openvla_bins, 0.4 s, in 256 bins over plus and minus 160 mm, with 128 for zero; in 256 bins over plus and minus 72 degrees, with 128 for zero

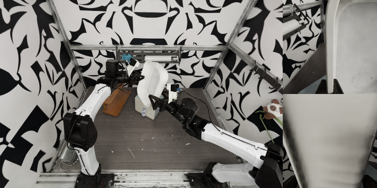R 82 3 650, -63 -58 52, 74 -25 62, 87. L 4 -102 722, 91 -12 40, 37 66 -65, 6. Camera 820, 2 -69 -72

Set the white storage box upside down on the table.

128 128 128 128 128 128 88 128 128 128 127 128 128 0
